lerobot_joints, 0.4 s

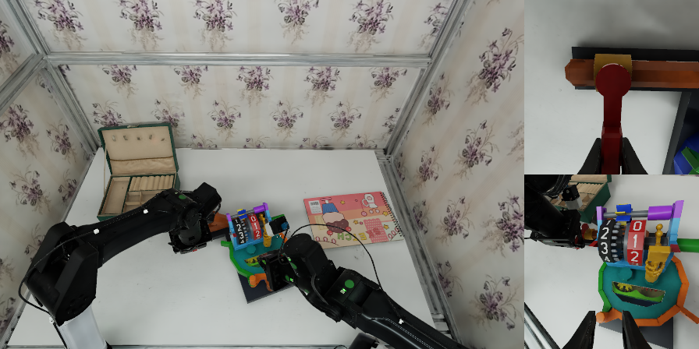R joints 46 54 39 -23 1 20, 211 -84 175, 57 56 -61, 52 -81 -26, 24. L joints -36 105 77 -58 -7 -58, 296 117 70, 14 6 -99, 38 -93 0, 16. Camera -113 -62 867, 65 -1 -76, 0 -100 2
{"right_j1.pos": 45.6, "right_j2.pos": 54.0, "right_j3.pos": 38.9, "right_j4.pos": -23.2, "right_j5.pos": 1.4, "right_j6.pos": 20.4, "right_grip.pos": 27, "left_j1.pos": -35.9, "left_j2.pos": 105.0, "left_j3.pos": 77.3, "left_j4.pos": -58.2, "left_j5.pos": -7.1, "left_j6.pos": -57.7, "left_grip.pos": 18}

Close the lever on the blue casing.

{"right_j1.pos": 45.6, "right_j2.pos": 54.0, "right_j3.pos": 38.9, "right_j4.pos": -23.2, "right_j5.pos": 1.4, "right_j6.pos": 20.5, "right_grip.pos": 27, "left_j1.pos": -36.1, "left_j2.pos": 105.3, "left_j3.pos": 78.2, "left_j4.pos": -58.0, "left_j5.pos": -8.7, "left_j6.pos": -59.9, "left_grip.pos": 17}
